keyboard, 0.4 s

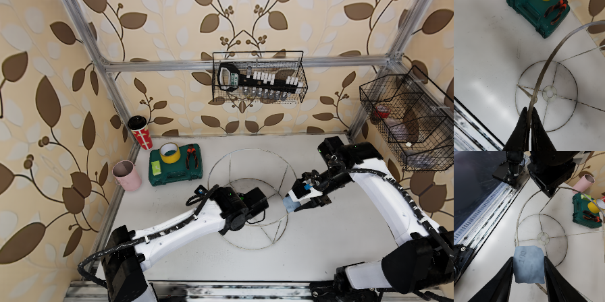R 177 629 337, -70 71 -12, -38 -22 90, 43. L -47 691 337, -24 83 50, 66 -24 71, 4. Camera 879, -3 75 66, 100 4 0

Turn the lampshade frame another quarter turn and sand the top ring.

R> x43 L> a1 r3 w21 k1 e16 x4
